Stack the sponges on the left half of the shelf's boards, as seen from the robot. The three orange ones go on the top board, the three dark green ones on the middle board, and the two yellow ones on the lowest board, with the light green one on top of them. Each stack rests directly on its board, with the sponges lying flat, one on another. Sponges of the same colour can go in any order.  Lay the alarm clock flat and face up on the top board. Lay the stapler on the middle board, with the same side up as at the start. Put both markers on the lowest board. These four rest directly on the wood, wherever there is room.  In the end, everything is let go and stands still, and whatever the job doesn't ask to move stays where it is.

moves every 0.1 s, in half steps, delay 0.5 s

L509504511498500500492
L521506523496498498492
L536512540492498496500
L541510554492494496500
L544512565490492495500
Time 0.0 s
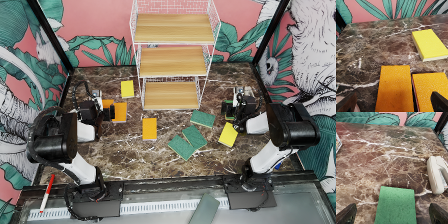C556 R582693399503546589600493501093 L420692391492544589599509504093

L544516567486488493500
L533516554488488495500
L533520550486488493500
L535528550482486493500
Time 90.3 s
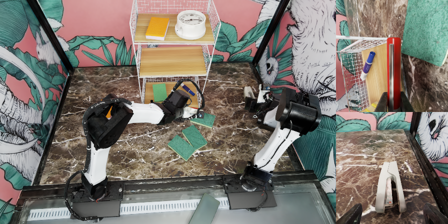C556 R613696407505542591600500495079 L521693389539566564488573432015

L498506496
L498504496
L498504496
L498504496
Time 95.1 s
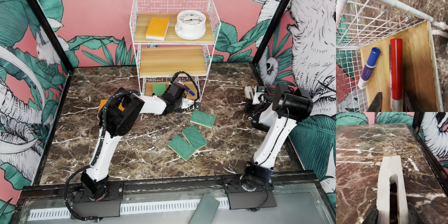C556 R613706414505540591600500495033 L521703409539565565488574433028

R481456481 L476472465
R467438472502500500490 L467456450498502500500
R454426467 L469446440492506496500
R452414471512500499490 L475444439488510491500
R461416478514502497490 L481458441485512489500
R461416478514504497490 L481480439478514491500
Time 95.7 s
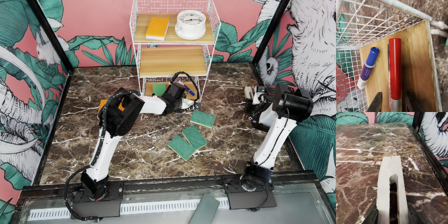C556 R613706413505542591600500495033 L520704408539566565488573433028

R459418474514504499490 L481492439472516490500
R452418469514504499490 L481496437470518490500
R471432482514504499490 L485494447476512491500
R473436480512506499490 L489492445477514489500
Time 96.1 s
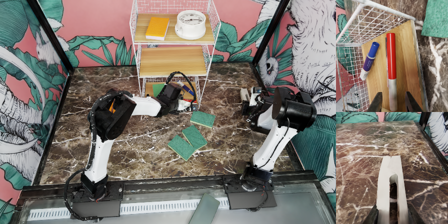C556 R604700405503545590600501497033 L516697401542566562487572432028

R467438474510506499490 L489494443475516489500
R454430465512504499490 L487494439471518488500
R448422465514504499490 L487494437469518488500
R452426465512506501490 L490494433469518486500
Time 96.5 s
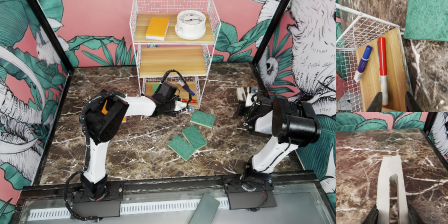C556 R595692399501542591600501498033 L514696395549570552485565426028

R454434461508508500490 L490496429469520486500
R456440460508510502490 L488498427467520486500
R456444458506512502490 L490496429467522486500
R460446458504512502490 L490494431469522486500
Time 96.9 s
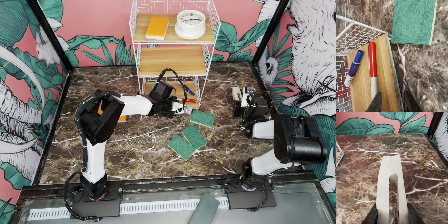C556 R586685394500540592600500500033 L514696390555572541483558421028

R460444458504512502490 L490494427469524486500
R462436462508514502490 L490494425467524486500
R467428472510516503490 L488492427469522486500
R467418478514516503490 L488494427467522486500
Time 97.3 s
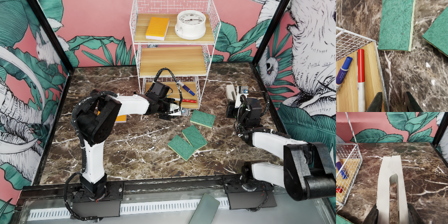C556 R575676388498536593600500502033 L513697383563573527480549415028

R467412478514518505490 L488496425465524486500
R467414480516516507490 L488496427467524486500
R465410482516516509490 L490498427467524486500
R463410484516518509490 L490502427465522488500
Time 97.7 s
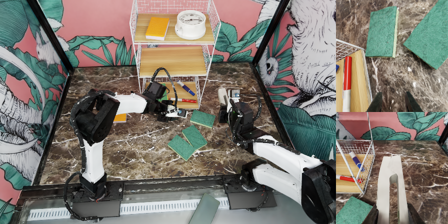C556 R564673380496538592600499505033 L512697377569571512475539411028

R455410485514518509490 L490506429463522488500
R450412491514516507490 L488508429463522488500
R452414497514518507490 L490506431463522488500
R452414501514516509490 L490498433463524486500
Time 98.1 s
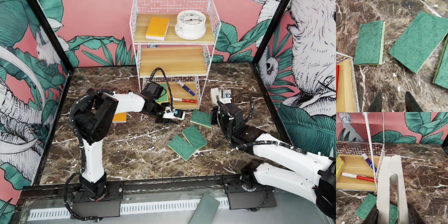C556 R554666375496537593600497506033 L511696371574567498470531410028

R476430503512516509490 L493494448471518488500
R474428507512514509490 L491494447471518488500
R469428508512514509490 L489494443469516488500
R453424511512510509490 L491494443467518488500
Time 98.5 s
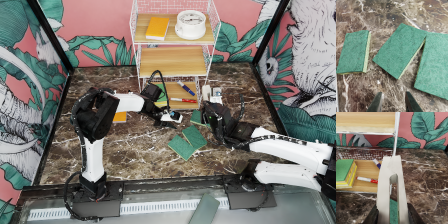C556 R542658371495535594600497506033 L511698365577562483463521410028

R461428510512510509490 L491494447468514490500
R475434511512510509490 L491492451470512490500
R483440509510510509490 L488488455472510492500
R485444509510510509490 L490488459474510493500
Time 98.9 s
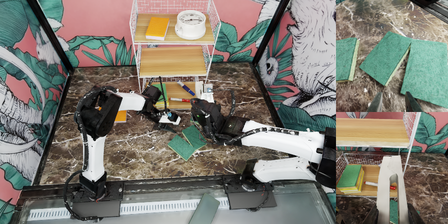C556 R534652371497533594600496504033 L510698360578556471456515411028

R488446507510510507490 L490490463476508495500
R492448508510508507490 L490490465478508495500
R494450506510508507490 L490490465478506495500
R496450506508508508490 L492490467478504497500
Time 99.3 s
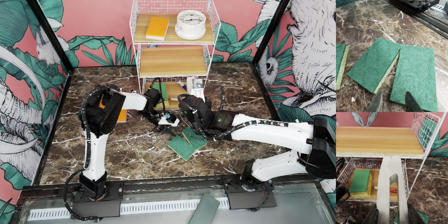C556 R525647372497532595600497504033 L510699356578550462451510413028

R496450506508508508490 L490490469478504497500
R496450508508508508490 L492490469478504497500
R500454506510508507490 L492490471478504497500
R504458504510508507490 L491490473480502499500
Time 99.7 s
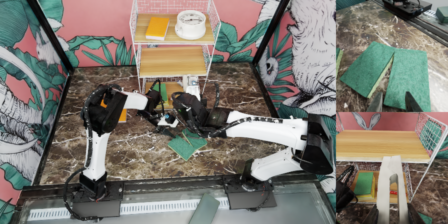C556 R521645373497531595600497504033 L510699354577546457448508415028

R508460504510508507490 L491490475482502499500
R510458505510508507490 L491490477482500499500
R510458505508508506490 L491490477482500499500
R510460505508508508490 L493490480482500499500
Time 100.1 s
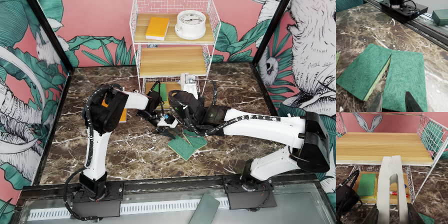C556 R519643373497531595600497504033 L510699352577544454446506416028

R508464504508508506490 L493492480484500501500
R508478502506506504490 L495496484488500501500
R506488500 L495498490492500502500
R502492500 L496500494
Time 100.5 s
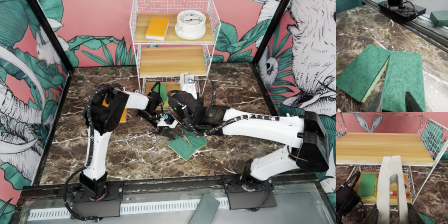C556 R518643373497531595600497504033 L510699352577543453446506416028

R500494500 L496502496
R500494500 L498504498
R500496500
hold
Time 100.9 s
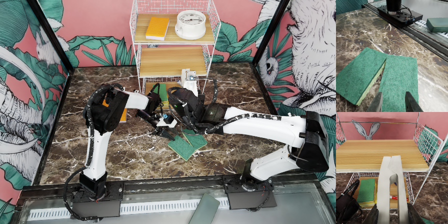C556 R519639374500528596600498501033 L509697350577540451446501416028

hold
hold
hold
hold
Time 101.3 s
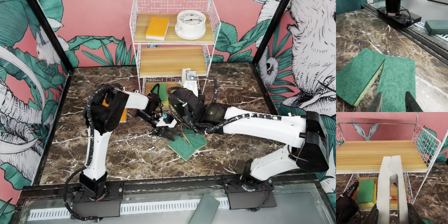C556 R519638374500528596600499500033 L509697349577539450446499416028

hold
hold
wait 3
R499502512 L500504500502500500540
R499504524 L500510500502500502540
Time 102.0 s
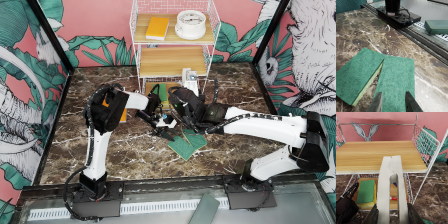C556 R519638374500527596600499500033 L509697349577539450446499416028

R498506542 L500516500500500502540
R499510556 L500520502500502502520
R494516574 L500526502500502502510
R487520585498494494490 L502526502
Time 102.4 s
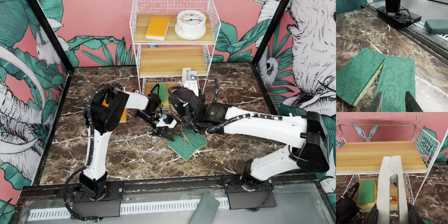C556 R519638374500527596600500500033 L509697349577539450446500416037

R483522591498492494490 L502524506
R479518585498490496490 L504520506
R478514573500490498490 L502518506
R477512553500490498490 L502514506
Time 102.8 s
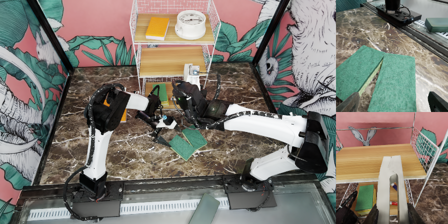C556 R521637380501526596600503498033 L509700349577539449446498416086

R479514545500492498490 L502514504
R482516539500492498490 L502514504
R484518539500494498490 L500512502
R486520535498494496490 L500512502
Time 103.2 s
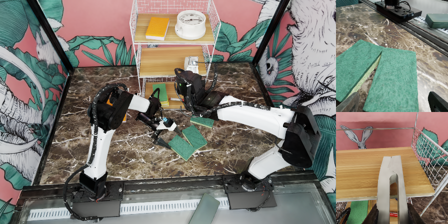C556 R522639393502527596600501497033 L509704349577539449445498416086

R486518531498494496490 L500510502
R486516529 L500510502
R488516527 L500510502
R488518527 L500510502
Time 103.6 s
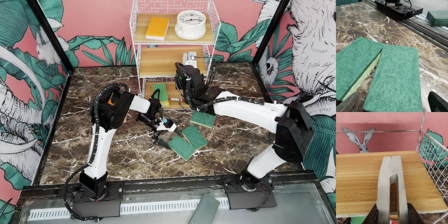C556 R521639399500527596600502499033 L509706349577539449445498416086

R489518523 L500508502
R489518519 L500506502
R489516515 L500504502
R491516512
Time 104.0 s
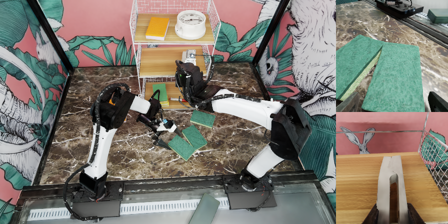C556 R521640403500527596600502500033 L509707349577539449445499416086

R491514512
R491516512
R491516512
R493514510
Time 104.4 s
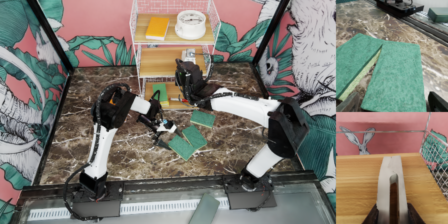C556 R521641405499527596600501500033 L509708349577539449445499416086

R496508506
hold
hold
hold
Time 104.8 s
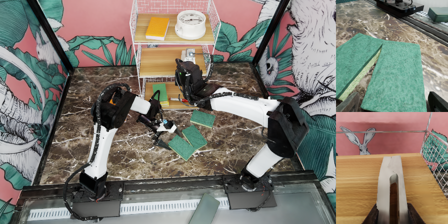C556 R520641405499527596600501501033 L509708349577539449445499416086

hold
hold
hold
R500502500500502500536 L500498500500500500460
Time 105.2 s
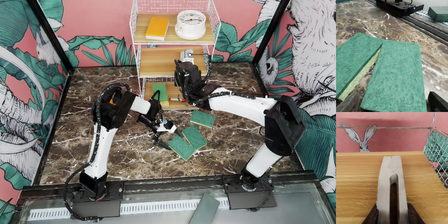C556 R519643406498528596600500502033 L509709349577539449445499416086

R500502500500502500536 L500498500500500500460
R500502500500502500530 L500498500500500500460
R502512498 L500498500500500500460
R504516496 L500498500500500500460
R502516496496500496500 L500498500500500500460
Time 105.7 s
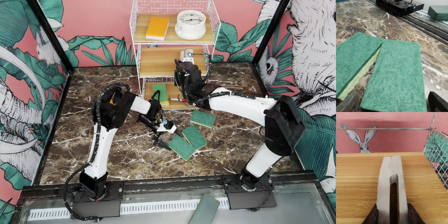C556 R519642406498527596600500502035 L509709349576540449445499416077

R502516496496500496500
R503514490496500496500 L498482500
R501510482 L496466502500498500490
R502504470 L494450504502488500490
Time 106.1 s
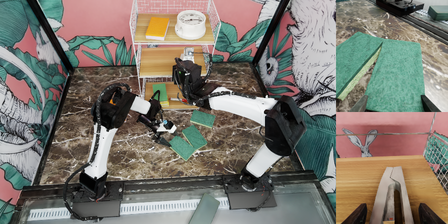C556 R519640407498525597600502502067 L509709349576540449445499416057

R502498462 L492434506504478500490
R505490448 L491424510506466500490
R511480441498496500500 L497424520506458502490
R524486437498490502500 L500430528506450502490
R531498440498484500500 L502434536506446502490
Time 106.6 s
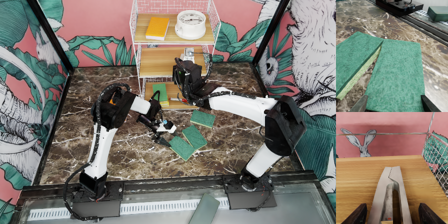C556 R520641406499526597600501501067 L508708349576540449445498416057

R535520446496476498500 L502434540506442500490
R529530452496470498500 L504432544508440498490
R524534461498464498500 L504432544508438498490
R524532469500462500500 L502430544510438499490
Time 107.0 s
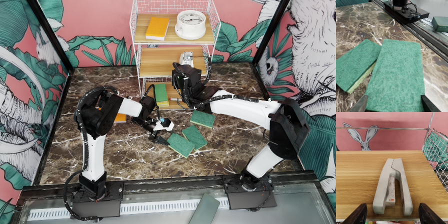C556 R519641400498527596600499502067 L506699348582542461458498409057

R522530473502460502500 L504428542510438497490
R516526473502458502500 L502428542510438495490
R511526475504456502500 L498430540510438495490
R509526474504454502500 L496432540510436495490
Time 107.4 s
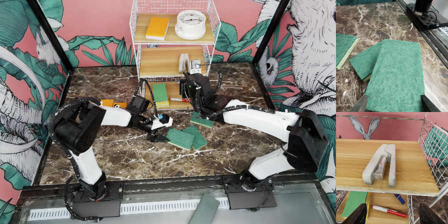C556 R526646392491531595599497511067 L503691350587546484484497401057

R509530474504454502500 L492432540510436493490
R509530474504452502500 L490432541511434491490
R508528472506452504500 L486432543511432491490
R506528472506450504500 L484430541513432489490
